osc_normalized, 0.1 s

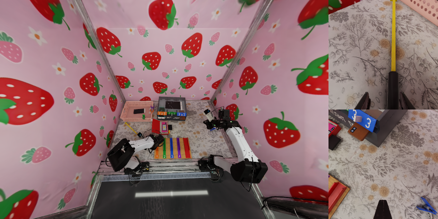R 291 -276 205, 56 32 -77, 50 -87 0, 0. L 197 271 63, 48 60 -64, 79 -62 1, 40. Camera -119 87 893, 63 -2 -77, -3 -100 0

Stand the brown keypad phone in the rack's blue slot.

[0.029, 0.017, -0.017, -0.003, -0.093, 0.080, 0.32, 0.015, -0.002, 0.028, -0.016, 0.106, -0.037, 0.14]
